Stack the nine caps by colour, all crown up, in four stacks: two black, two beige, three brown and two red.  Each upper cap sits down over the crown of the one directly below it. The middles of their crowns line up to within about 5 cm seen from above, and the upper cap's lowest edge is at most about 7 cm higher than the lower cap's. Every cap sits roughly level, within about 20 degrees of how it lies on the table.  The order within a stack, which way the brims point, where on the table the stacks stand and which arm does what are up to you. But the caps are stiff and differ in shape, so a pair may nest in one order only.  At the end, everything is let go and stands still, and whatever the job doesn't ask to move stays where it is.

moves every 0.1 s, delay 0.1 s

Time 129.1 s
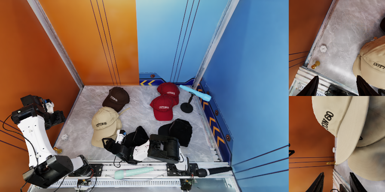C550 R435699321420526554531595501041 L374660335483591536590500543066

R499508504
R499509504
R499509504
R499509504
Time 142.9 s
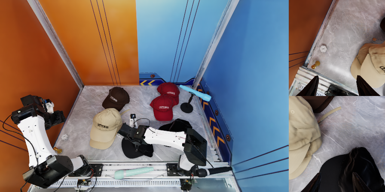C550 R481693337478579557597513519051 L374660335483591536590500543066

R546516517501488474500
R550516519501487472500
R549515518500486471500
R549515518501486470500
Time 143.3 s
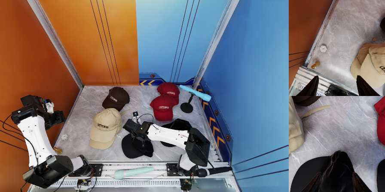C550 R491695342489582556596494528051 L374660335483591536590500543066

R549515519501486470500
R550514519502486470500
R550513520502487470500
R550512520502487470500
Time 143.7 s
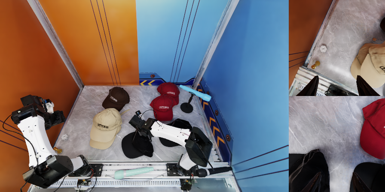C550 R506698349504582557586468540051 L374660335483591536590500543066

R549513521502487470500
R549513522502486471500
R547513523502486472500
R546512524503486472500
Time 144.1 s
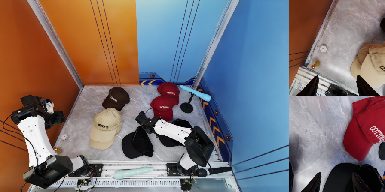C550 R518701354517580558571449548051 L374660335483591536590500543066

R531508519503489479500
R530510520503490480500
R529511521503490481500
R531514519502492482500
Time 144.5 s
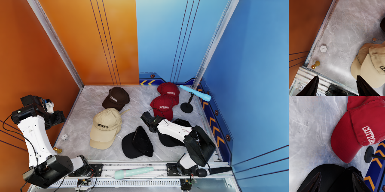C550 R528704360526574562554436555050 L374660335483591536590500543066

R526516517502493484500
R518516516502494487500
R516518514501495489500
R515519512500496490500
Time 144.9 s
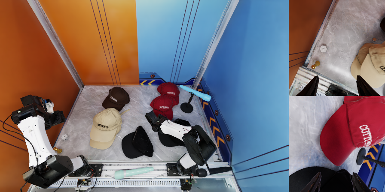C550 R535707365531570565542429556050 L374660335483591536590500543066

R514517509500497491500
R513516508500498492500
R512516506500499493500
R513516505500499493500
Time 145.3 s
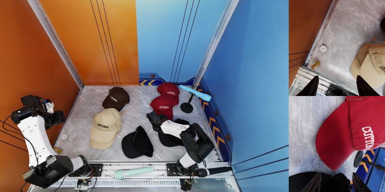C550 R537709368532567567535426557050 L374660335483591536590500543066

R513516504499499493500
R513515503499500494500
R511513502499500495500
R510512500499501496500
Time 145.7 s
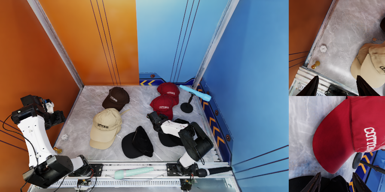C550 R538711369533566568532425558050 L374660335483591536590500543066

R509512499499501496500
R509512498498501496500
R509513498498502496500
R509513497498502496500
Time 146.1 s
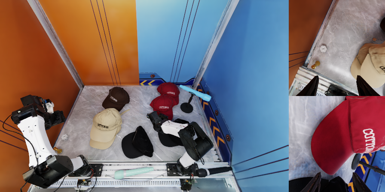C550 R538711370532565569531424557050 L374660335483591536590500543066

R509513497498502496500
R509511497498502497500
R509511497498502497500
R509511497498502497500
R509512497498502497500
R509511497498502497500
R509511497498502497500
R509511497498502497500
R509512497498502497500
R509511497498502497500
R508510497498501497500
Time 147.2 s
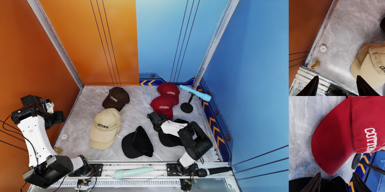C550 R539711370533565568531424558050 L374660335483591536590500543066

R507508498
R507508498
R506508498
R506508498
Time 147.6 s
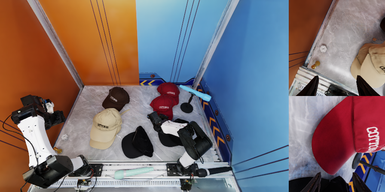C550 R539712370533565568530424558050 L374660335483591536590500543066

R506508498
R506508498
R506508498
R506508498
R505507498
R503504499
hold
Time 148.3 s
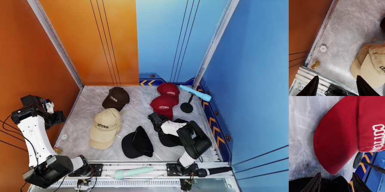C550 R540714369535566567529425559050 L374660335483591536590500543066

hold
hold
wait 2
R503507501501501501500
R506512503501502502500
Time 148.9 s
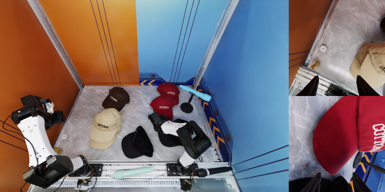C550 R541714369535565567529424558050 L374660335483591536590500543066

R508514506501502503500
R506510509502501503500
R502503512502499504500
R499501513502498504500
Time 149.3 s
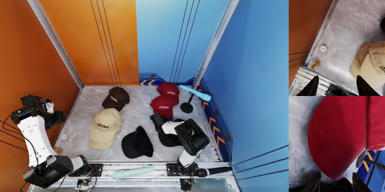C550 R545718370538565566531424557050 L374660335483591536590500543066

R498500514501498503500
R498500514501498503500
R495502510500497503490
R493504505499497503490
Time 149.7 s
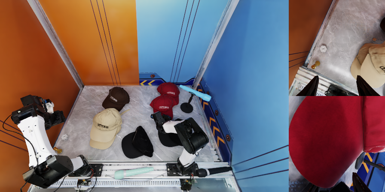C550 R547719373538564567532423555046 L374660335483591536590500543066

R490504502500497503483
R489503500500498503488
R490503499500498503483
R490505496499498502487
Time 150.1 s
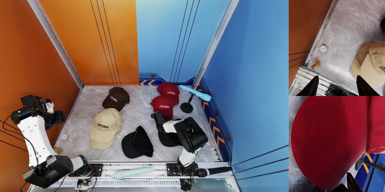C550 R547718374539562568532422554029 L374660335483591536590500543066

R490504495498498503481
R488505491495497504485
R488503491494496505479
R485501490492494506482
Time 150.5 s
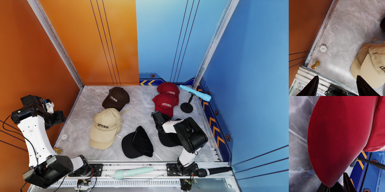C550 R548715375543557570532418547018 L374660335483591536590500543066

R484497491491493507484
R484493493490493507484
R484488495494493503485
R484484497499493500490
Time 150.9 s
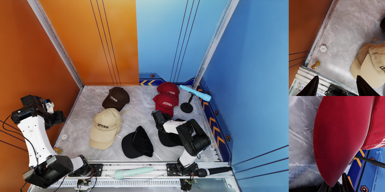C550 R548710375544557569531418548014 L374660335483591536590500543066

R484476499504493495490
R484467502509494490490
R486458504513494487489
R489451507517496486490
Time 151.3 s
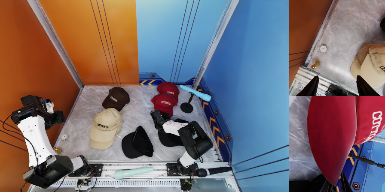C550 R547704375546550573523413544010 L374660335483591536590500543066

R491447508519496486492
R493444509521497485493
R494442509522498484495
R495435510525499484500
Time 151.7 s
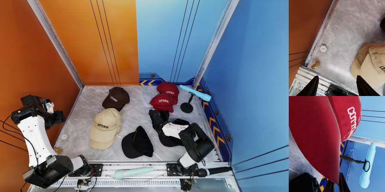C550 R545693377550528582502405531006 L374660335483591536590500543066

R494443509522500491500
R494458506517501497496
R495472502511501500496
R495481501508500502496
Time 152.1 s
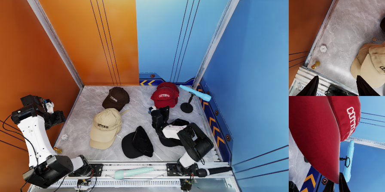C550 R545682379552511585492402517005 L374660335483591536590500543066

R495487500506499502496
R494489500505499503496
R494491500505499503496
R494491501505498504496
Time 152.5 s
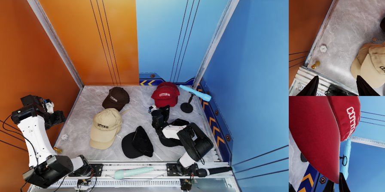C550 R545681379553509584491402516005 L374660335483591536590500543066

R493491501505498504496
R494491501505498504496
R494491501505498504496
R494491501505498504496
R494491501504498504496
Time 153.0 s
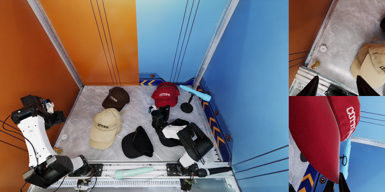C550 R545681379553509584491402516005 L374660335483591536590500543066

R494492501504498503496
R494492501504498503496
R494492501504498503496
R494493501504498503496
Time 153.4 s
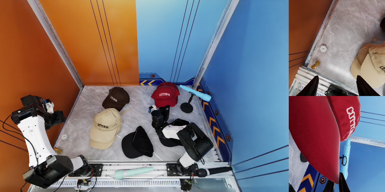C550 R545680379553509585492401515005 L374660335483591536590500543066

R494493501503498503496
R495494501503498503496
R495494501503498503496
R495494501503498503496
R495494501503498503496
R495494501503498503496
R495494501503498503496
R495494501503499503496
R496494501503499503496
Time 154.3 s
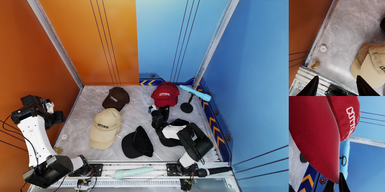C550 R544680379552508585492401514005 L374660335483591536590500543066

R497495501503499502496
R498494501503499502496
R499495501502500502496
R499497501
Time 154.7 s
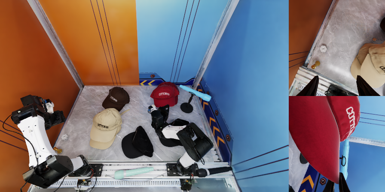C550 R544679379552508585493401513005 L374660335483591536590500543066

R499497501
R499497501
R485488501500498502496
R472478501500496502496
R461480507501496502496
R460486512503498503496
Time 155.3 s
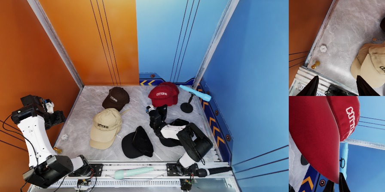C550 R536676379547508588493401513005 L374660335483591536590500543066

R463499515502501502496
R474508512
R479507519501503500496
R482502527503504501496
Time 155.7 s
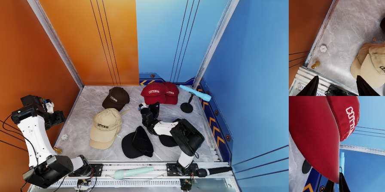C550 R526677383545508589494401512005 L374660335483591536590500543066

R479501536504505501496
R484499529504504501496
R487497530502503501496
R488496533500502502496
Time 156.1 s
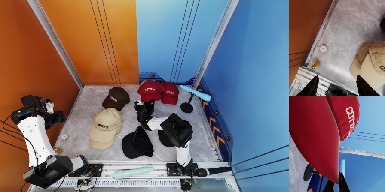C550 R517680393546506589494401510005 L374660335483591536590500543066

R485497538499501502496
R487502532497500501496
R488514520495497500496
R489521511494496499496
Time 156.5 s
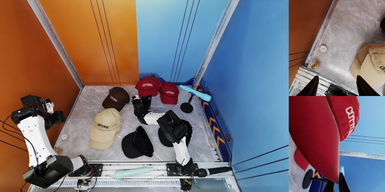C550 R512678402547507588497400509005 L374660335483591536590500543066

R490523508494496500496
R489520507495496501496
R490514507496497502496
R491510506497497502496
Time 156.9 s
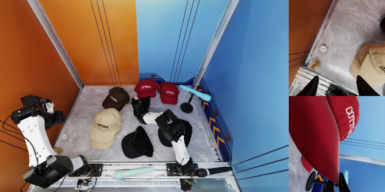C550 R510685403543512589496401515005 L374660335483591536590500543066

R491509505498497502496
R491510505498497501496
R491511505498498501496
R491511504498498501496
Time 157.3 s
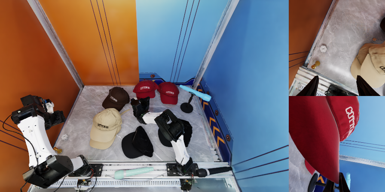C550 R509687404542514590496401516005 L374660335483591536590500543066

R492507504
R494503503
R495501503
R496500504
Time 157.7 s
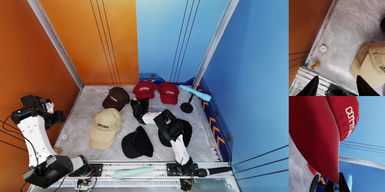C550 R508689404540515590496402518005 L374660335483591536590500543066

R496500504
R496500504
R496500503
R496501503
R497501503
R497502502
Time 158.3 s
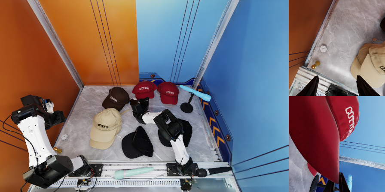C550 R507689404540515590497402517005 L374660335483591536590500543066

R497502502
R498502502
R498501502
R497501502
R497501502
R498501502
R498501502
R498501502
R498501502
R498501502
R498501501
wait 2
